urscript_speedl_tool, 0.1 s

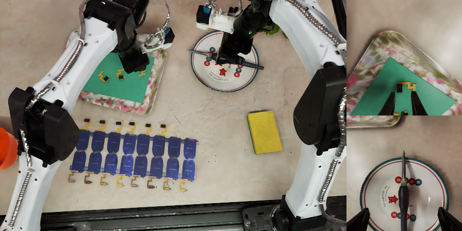R 143 655 378, -33 94 7, 26 2 97, 92. L -82 711 350, 18 98 6, 39 -2 -92, 25. Camera 750, 2 96 27, 100 -2 0

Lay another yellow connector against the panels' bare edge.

speedl(in_tool([0.000, 0.000, 0.000, 0.00, 0.00, 0.00]), a=5) # right
rq_move(1) # right
speedl(in_tool([0.001, -0.004, -0.003, 0.00, 0.00, 0.00]), a=5) # left
rq_move(185) # left
